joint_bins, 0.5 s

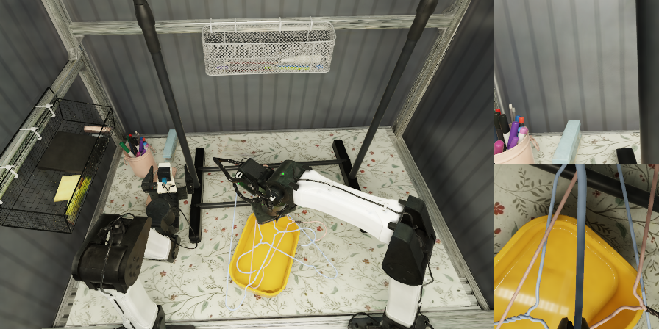R joints 52 108 99 -68 15 33, 279 -6 161, 32 3 -95, 30 -95 7, 3. L joints -8 99 24 84 -14 9, 419 287 196, 98 10 15, 12 -99 -12, 92. Camera -133 51 871, 64 0 -77, -3 -100 -3

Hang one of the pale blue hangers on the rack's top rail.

128 128 129 127 129 128 0 128 128 128 128 128 128 243
